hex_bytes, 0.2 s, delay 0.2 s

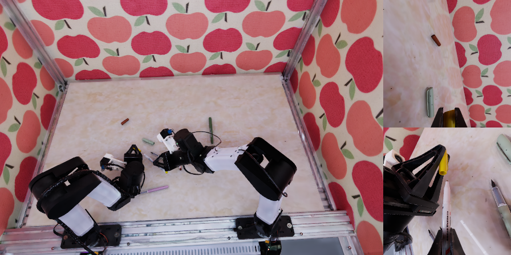R -138 836 372, -84 53 7, 48 68 56, 9. L -237 836 431, -15 23 96, 20 -94 26, 13. Camera 913, -1 84 54, 100 1 0

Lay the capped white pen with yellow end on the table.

81A7ED801803811792FFF81D7EC80A80081D80DFFF
